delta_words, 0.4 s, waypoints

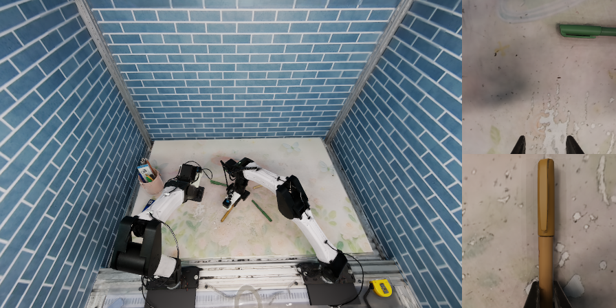R 19 888 416, -23 91 -33, -83 0 56, 10. L -161 817 434, 10 91 41, 97 0 -24, 34. Camera 906, 0 77 64, 100 0 0

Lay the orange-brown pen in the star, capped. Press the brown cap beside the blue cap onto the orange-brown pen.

R tipaway 0 open 40 L right 0 close 1
